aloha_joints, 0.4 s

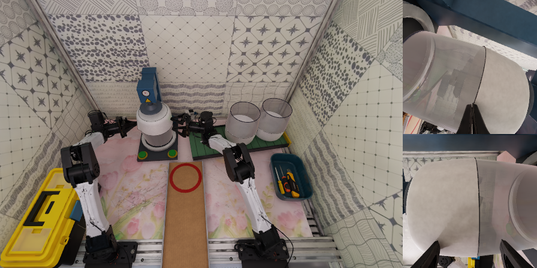R joints 23 149 117 34 -57 90, 546 81 170, 18 98 1, 0 1 -100, 74. L joints 15 137 103 4 81 -81, 559 281 163, 38 -92 -6, 35 8 93, 3. Camera -110 -44 889, 63 -2 -77, -2 -100 1
[0.254, 2.386, 1.799, 0.073, 1.420, -1.415, 0.03, 0.403, 2.605, 2.040, 0.594, -0.991, 1.579, 0.80]

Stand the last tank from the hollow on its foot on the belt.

[0.110, 2.094, 1.327, 0.512, 1.451, -1.575, 0.02, 0.426, 2.285, 1.510, 0.939, -1.085, 1.601, 0.80]
